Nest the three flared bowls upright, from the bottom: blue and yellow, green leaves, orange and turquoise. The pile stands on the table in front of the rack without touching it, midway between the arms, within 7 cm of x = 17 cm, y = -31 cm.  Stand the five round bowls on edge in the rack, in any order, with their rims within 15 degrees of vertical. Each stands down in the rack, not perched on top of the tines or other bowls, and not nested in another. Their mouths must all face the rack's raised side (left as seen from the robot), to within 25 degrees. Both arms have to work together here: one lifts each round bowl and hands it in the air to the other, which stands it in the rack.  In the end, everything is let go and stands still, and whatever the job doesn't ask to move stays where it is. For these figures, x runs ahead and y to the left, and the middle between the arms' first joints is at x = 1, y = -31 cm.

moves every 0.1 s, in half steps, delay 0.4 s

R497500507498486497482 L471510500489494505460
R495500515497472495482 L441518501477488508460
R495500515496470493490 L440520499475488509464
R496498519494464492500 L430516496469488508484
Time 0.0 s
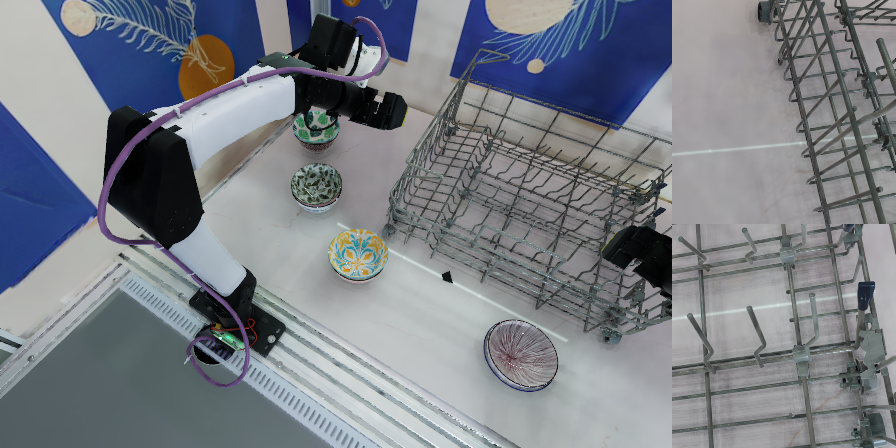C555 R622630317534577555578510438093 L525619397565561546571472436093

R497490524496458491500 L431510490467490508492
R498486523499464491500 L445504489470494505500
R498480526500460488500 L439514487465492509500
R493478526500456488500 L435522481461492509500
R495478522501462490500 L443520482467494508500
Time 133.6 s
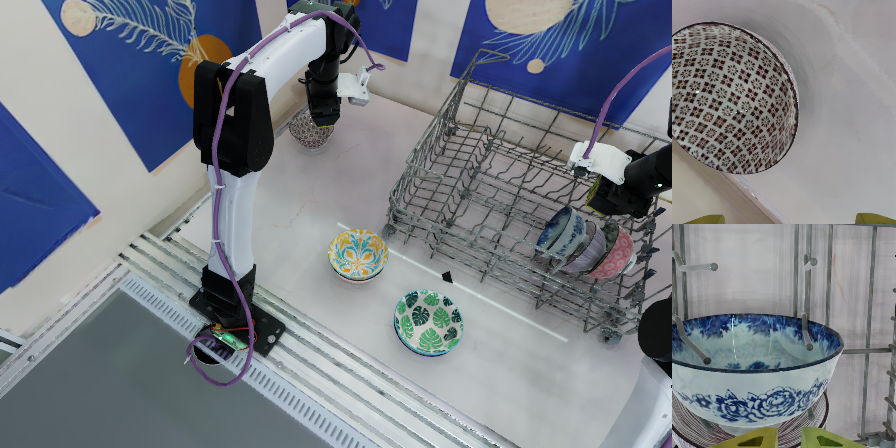C555 R615633350488594533549477584006 L494638419493594533518534408038

L484556515503498501500
L479572516
L482578527507500503500
L489568538514502500500
L494558538516502499500
L493556536514500500500
L494550538514500500500
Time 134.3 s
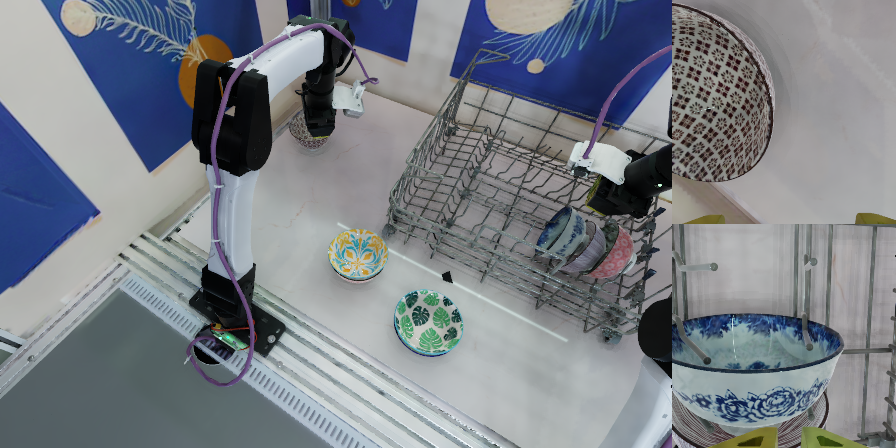C555 R615633350488594533549477584006 L490647418490596528518529406038

L494550535513500501500
L493548529510500501500
L493540526510500501500
L495532525510500501500
L496526519507500500500
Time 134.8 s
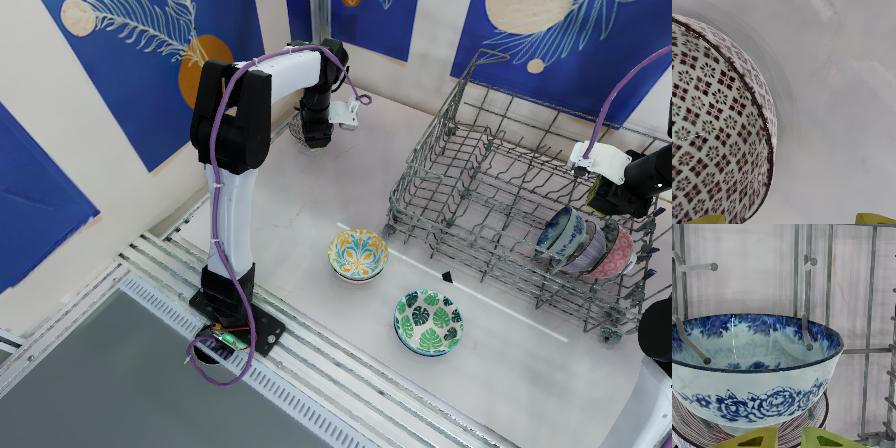C555 R615633350488594533549477584006 L488658422491595531517532407038

L497526517506500501500
L497528514
L494530513
L494530513
L495524511
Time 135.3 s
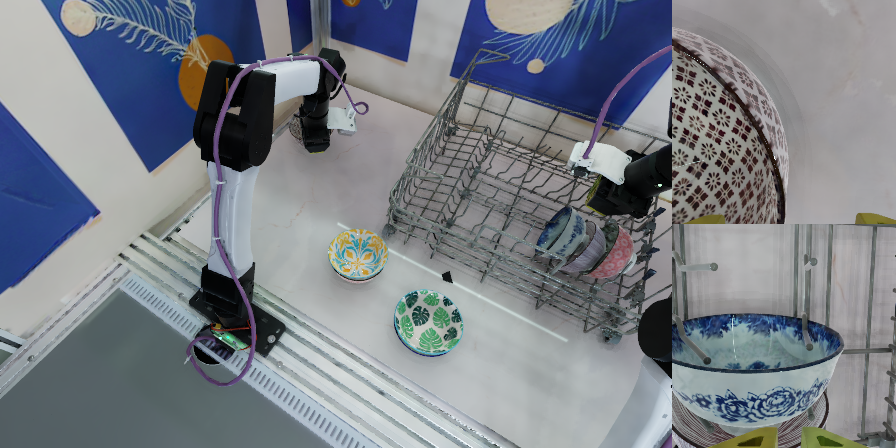C555 R615633350488594533549477584006 L488663425491594533517534407038

L496520508506498501500
L496516505
L496514505
L496512505
L496510505
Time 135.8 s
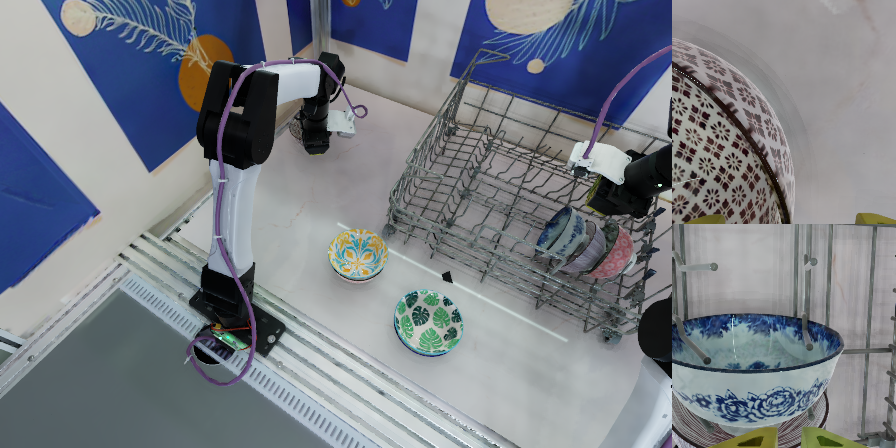C555 R615633350488594533549477584006 L487666427491594533517534407038

L496508505
L498502504
L498500504
L497498502
L498498501
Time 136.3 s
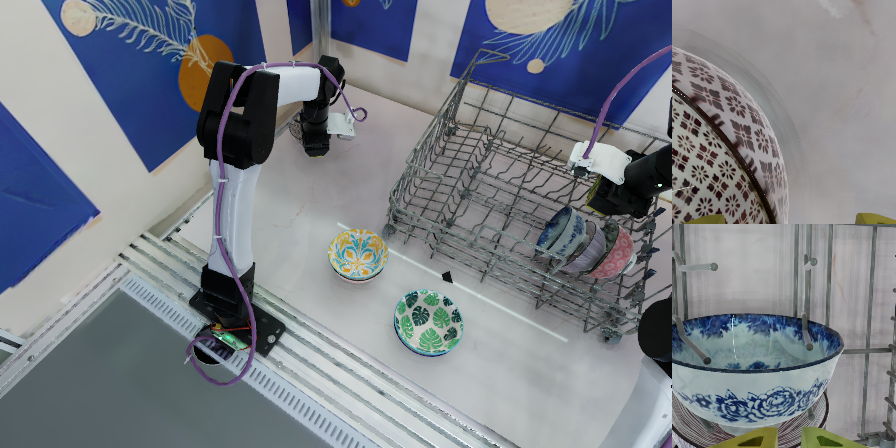C555 R615633350488594533549477584006 L487668426491594533517534408038

hold
hold
hold
hold
R477486484506496508540 L500498500500500500462
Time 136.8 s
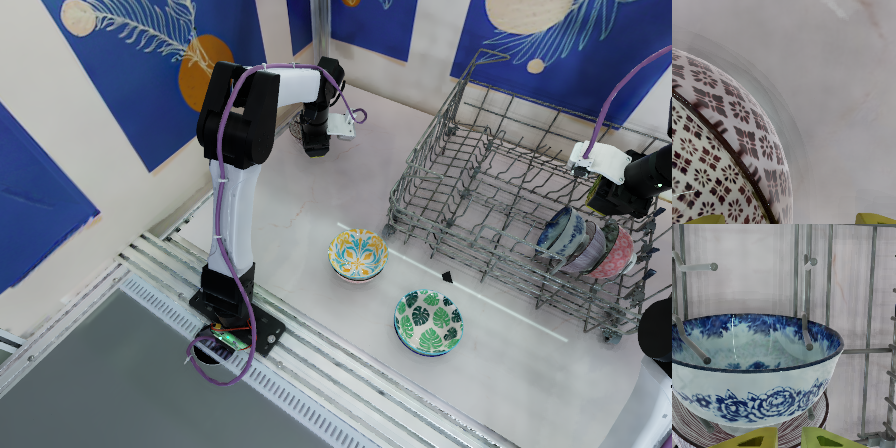C555 R615633350488594533549477584006 L487669427491593535517536408038

R456474469510492519540 L500498500500500500462
R440456460517490525540 L500498500500500500485
R435418466533488528530 L499478498
R431400469541486530521 L499460498
R432406470541486530506 L500446500
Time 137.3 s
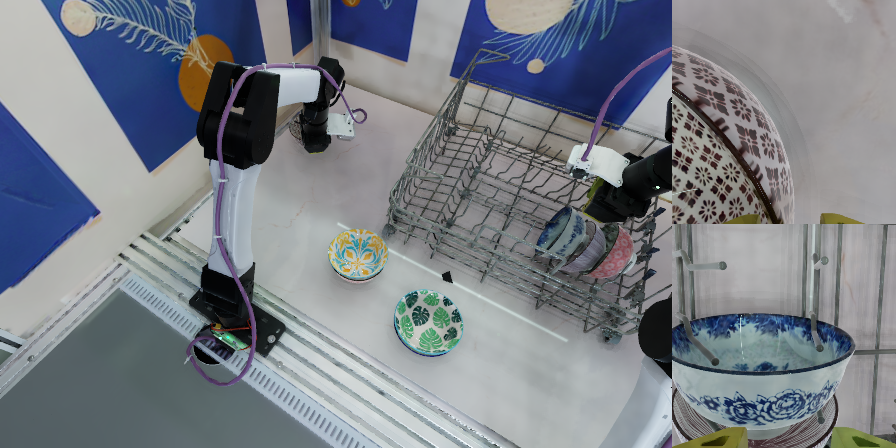C555 R613636348486595529550481585035 L487669427490593535517536408011

R430418470538486532500 L503426491504504495496
R427426469536484533500 L510410482509508492496
R430430470535484532500 L511402473509512489496
R429424465536484533500 L517400450514520481496
R427422462538484535500 L523412430515526476496
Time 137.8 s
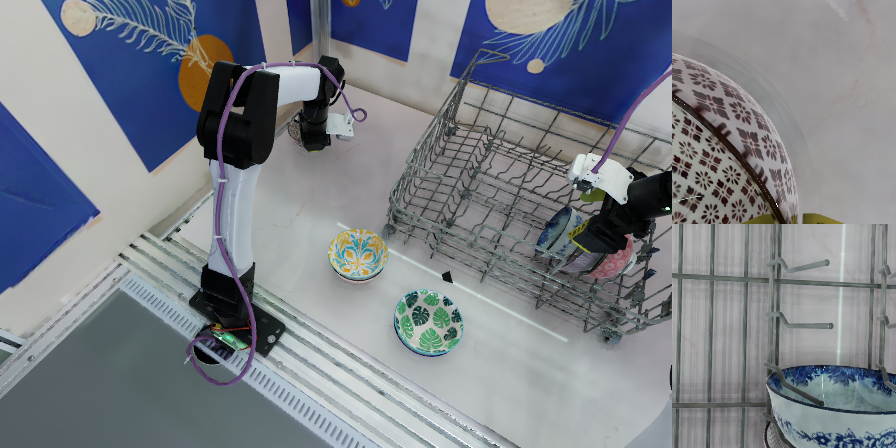C555 R602629338468588535549483586075 L486668426489594532517534407005

R430424462536486533500 L525432421515530476496
R426424460536484533500 L534436432519532471496
R425424459538484535500 L545434441524534467496
R428428459535486535500 L550432448526534466496
R425426459535484535500 L554428448527536465496
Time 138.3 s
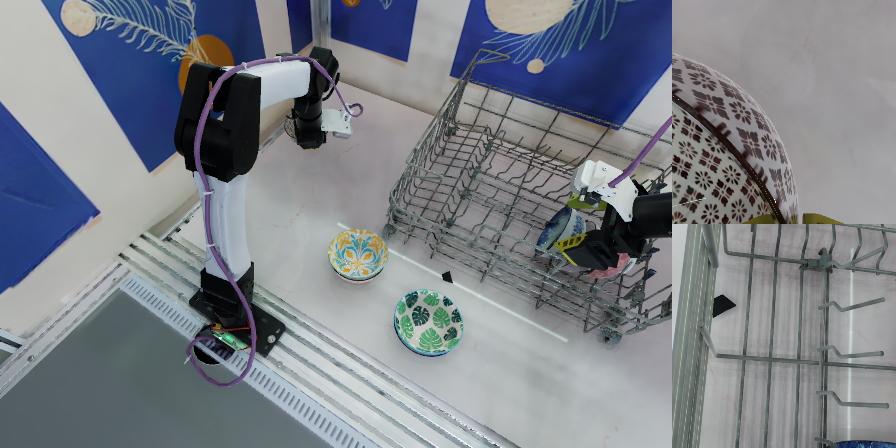C555 R589622330450575542547483587075 L485659416495594533513533407005

R421424456536484536500 L555428445527538465496
R424426457533484536500 L553432446526536466496
R421426454533484538500 L554432443525538465496
R416424452534482540500 L554434440526538464497
R420428452531482540500 L552436441526538464496
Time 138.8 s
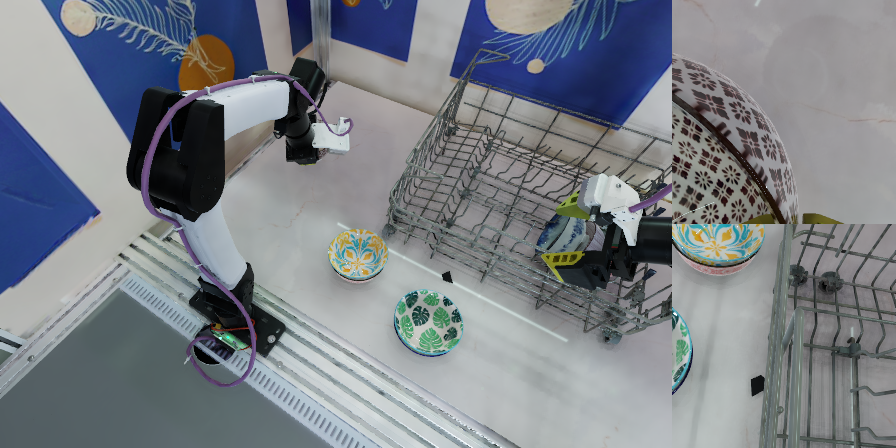C555 R578615321435559548545479587075 L487654400512593536503536407005

R442436466526486528500 L554434436526540464496
R466446484520490520500 L555430435527542461496
R480460494515492512500 L552434441525538462496
R484472494511492509500 L554432436525540462496
R483474492510492508500 L555432430524542460496
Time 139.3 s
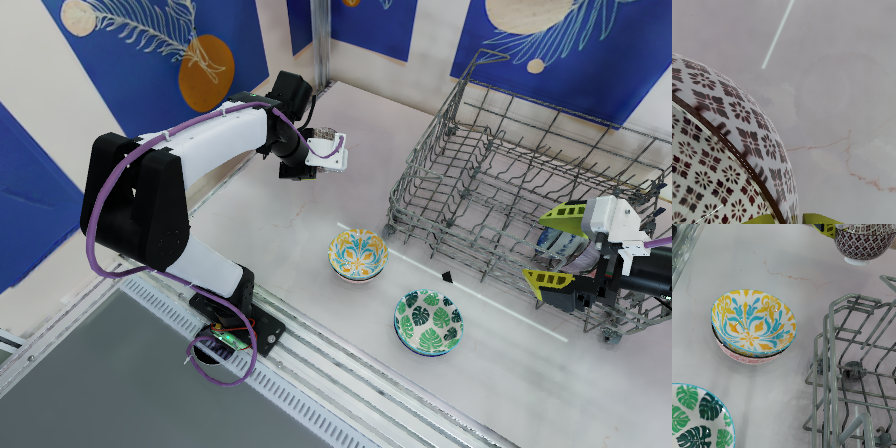C555 R565608312423539550544476587075 L490649385531587538493542409005

R485476491509492506500 L551436435522540464496
R487480492508494504500 L549434429523542463496
R490484492507496503500 L548436420521544462496
R494490494 L545444423518542466496
R498496497 L545442415517542465496
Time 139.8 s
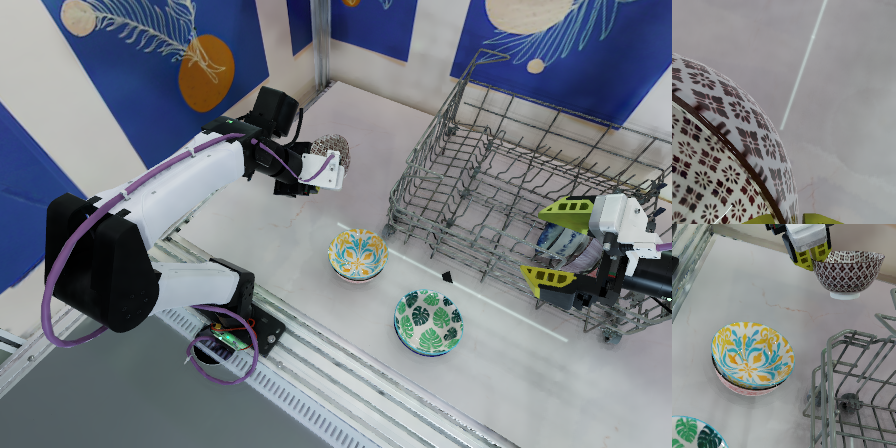C555 R563604312420532550544475586075 L494644372550578537485550415005

L544444411517544465496
R501504502 L539448417514540467496
R501504502 L545444415516542466496
R501504502 L553444413515544464496
R501504502 L551448421514540467496
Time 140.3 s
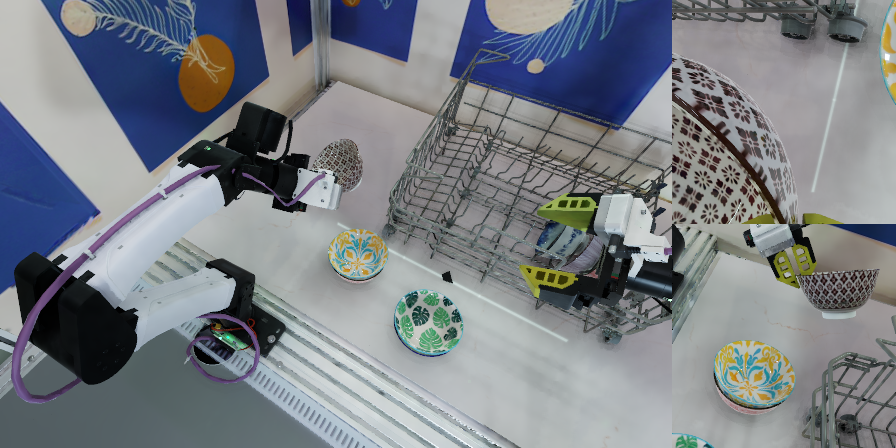C555 R561602311418529550542472586075 L498638360567567533479560423005

R501504502 L558438428515538461496
L568428436517536457496
L567428446519532456496
L570424449519530456496
L566420459521526455496
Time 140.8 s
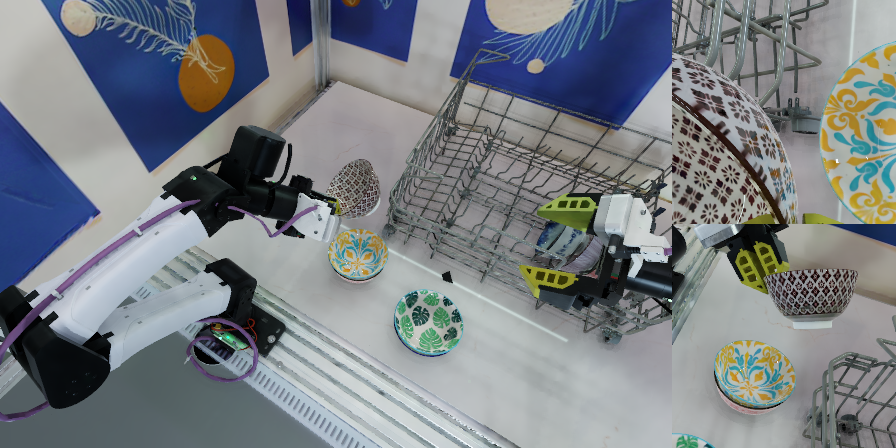C555 R561602311418529549542472586075 L504636344579558520470566431005

L565416460520524454496
L549420477517516457497
L546424482515514461496
L542426484515512464496
L542430477515514464496
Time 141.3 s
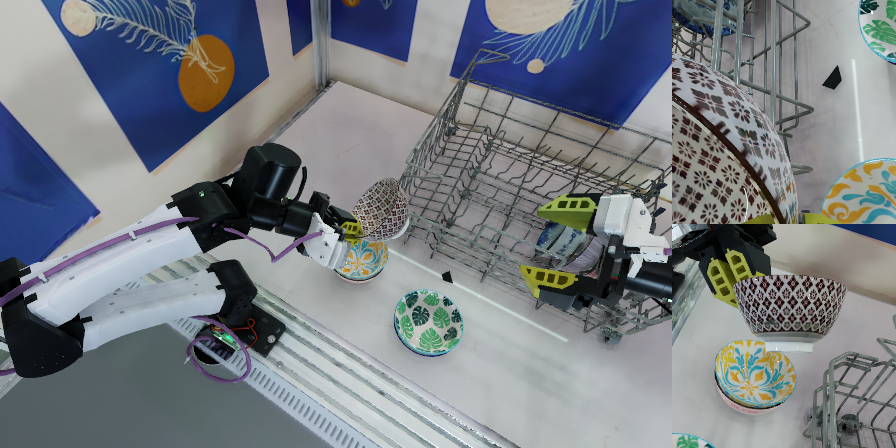C555 R561602311418529549542472586075 L513633332588547504464572441005

L538432477513514465496
L532430484513512465497
L531428485511510466496
L528430484511510466496
L528432481510512467497
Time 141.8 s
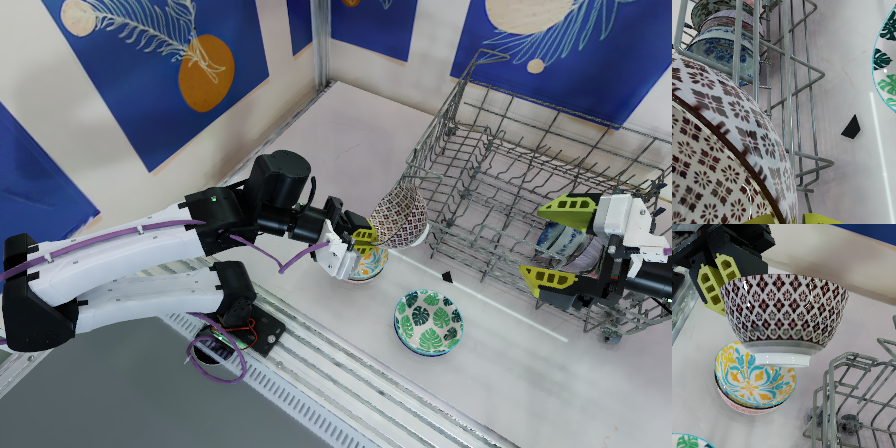C555 R561602311418529549542472586075 L519631327592540498465577447005

L527434482510510467497
L523434487508508468497
L518434491508506468496
L514434493507506471497
L513436494507506471497
